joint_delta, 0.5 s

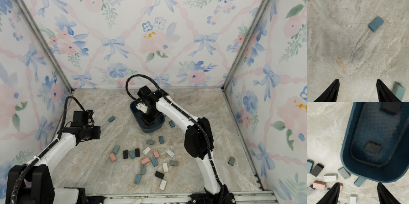R joints 37 128 122 -73 -1 -9, 382 -16 132, 14 13 -98, 72 -70 1, 60. L joints -2 78 48 -29 -2 -2, 332 294 104, 50 0 -86, -1 -100 0, 56. Camera -113 -22 907, 63 -2 -78, -2 -100 0

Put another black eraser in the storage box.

R551366273633428288499 L500500500500500500501
